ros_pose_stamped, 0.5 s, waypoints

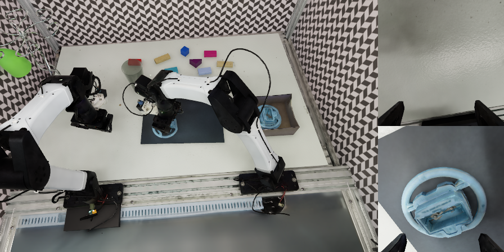R 249 35 43, -1 1 -100, 92 -38 -1, 80. L 217 281 103, -1 0 -100, -26 -97 0, 83. Camera -182 -31 836, 46 -1 -89, -7 -100 -2
right_pose: {position: {x: 0.2491, y: 0.0346, z: 0.0434}, orientation: {x: -0.832, y: -0.555, z: 0.000, w: 0.007}}
right_gripper: {position: 0.0795}
left_pose: {position: {x: 0.2174, y: 0.2805, z: 0.1031}, orientation: {x: 0.991, y: -0.131, z: -0.004, w: 0.001}}
left_gripper: {position: 0.0830}

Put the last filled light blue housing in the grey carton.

right_pose: {position: {x: 0.2547, y: 0.0470, z: 0.0288}, orientation: {x: -0.665, y: -0.743, z: -0.045, w: 0.051}}
right_gripper: {position: 0.0805}
left_pose: {position: {x: 0.2171, y: 0.2804, z: 0.1029}, orientation: {x: 0.991, y: -0.131, z: -0.004, w: 0.001}}
left_gripper: {position: 0.0831}
